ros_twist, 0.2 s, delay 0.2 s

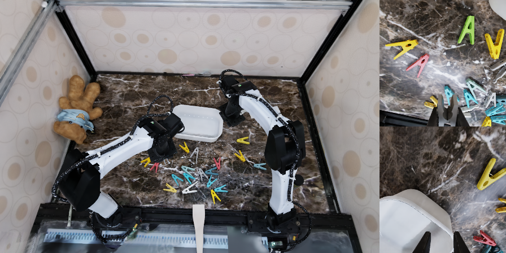R 391 -138 111, 10 3 -99, -83 -55 -10, 29. L 220 123 114, 7 -4 -100, 38 -92 6, 17. Camera -126 17 961, 50 1 -87, 3 -100 0

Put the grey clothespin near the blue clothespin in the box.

right_twist: {linear: {x: -0.030, y: -0.103, z: -0.048}, angular: {x: 0.01, y: 0.12, z: -0.63}}
right_gripper: {position: 0.048}
left_twist: {linear: {x: 0.243, y: -0.082, z: 0.051}, angular: {x: -0.02, y: -0.23, z: -0.27}}
left_gripper: {position: 0.000}
